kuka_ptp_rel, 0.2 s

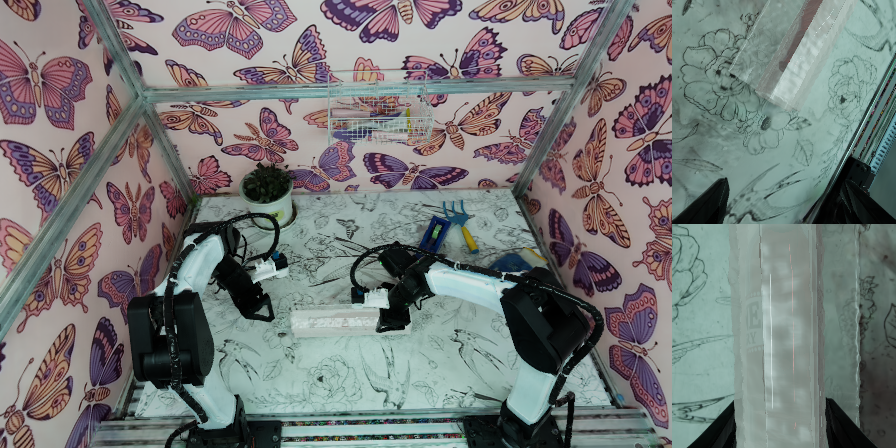R joints 37 105 67 -39 -21 -49, 256 -35 44, -7 42 -91, 100 -2 -8, 56. L joints 3 98 77 -83 24 62, 253 247 127, -20 -43 -88, -78 -47 41, 79. Camera -121 65 889, 64 0 -77, -2 -100 -2

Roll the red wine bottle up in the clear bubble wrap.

R: PTP_REL {A1 -1.51, A2 4.58, A3 5.92, A4 -6.37, A5 -2.87, A6 -1.53}
R: GRIP(51.9)
L: PTP_REL {A1 5.42, A2 -6.13, A3 -3.76, A4 0.96, A5 -1.81, A6 -2.40}
L: GRIP(79.6)
